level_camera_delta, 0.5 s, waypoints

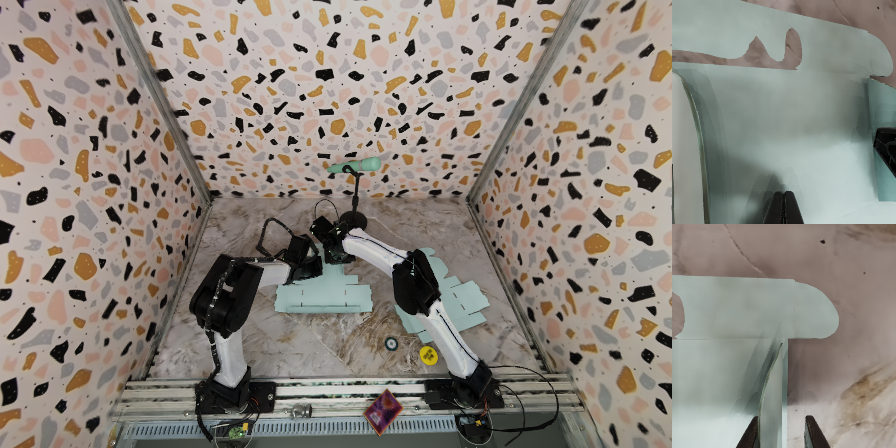R 38 835 550, 12 93 35, 99 -13 3, 24. L -46 852 518, 41 78 47, 89 -45 -4, 0. Camera 868, 2 76 65, 100 -2 0

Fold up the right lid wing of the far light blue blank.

R500505498501500499488 L497509495496499501500
